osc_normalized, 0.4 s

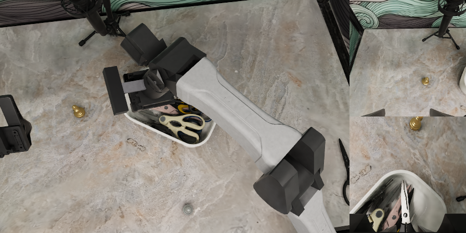R 429 6 95, 18 34 -92, 96 14 24, 35. L 336 302 215, 74 1 -67, 0 -100 -1, 74. Camera 139 6 735, 33 -5 -94, -14 -99 0

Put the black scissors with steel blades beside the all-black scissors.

[0.005, 0.030, -0.163, -0.226, -0.095, -0.082, 0.06, 0.000, 0.000, 0.000, 0.000, 0.000, 0.000, -1.00]
